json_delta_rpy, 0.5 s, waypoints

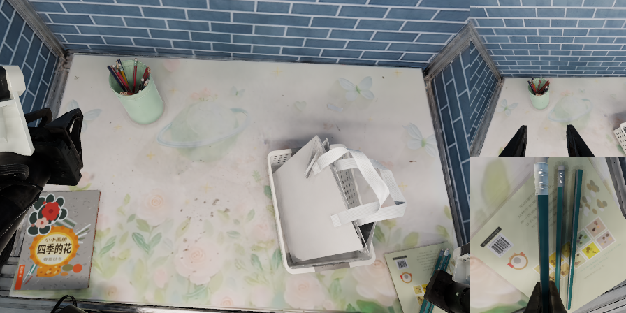R 124 -458 57, 11 -6 -99, -46 -89 0, 6. L 322 241 433, 91 -1 -42, 0 -100 1, 39. Camera 147 -1 796, 34 1 -94, 6 -100 1

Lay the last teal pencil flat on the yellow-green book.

{"right": {"position": {"x": 2.5, "y": -1.0, "z": -35.4}, "rotation": {"roll": 0.7, "pitch": 2.3, "yaw": -0.9}, "grip": 0.00}, "left": {"position": {"x": -0.1, "y": 0.1, "z": 0.2}, "rotation": {"roll": 0.0, "pitch": -0.1, "yaw": 0.1}, "grip": 0.43}}
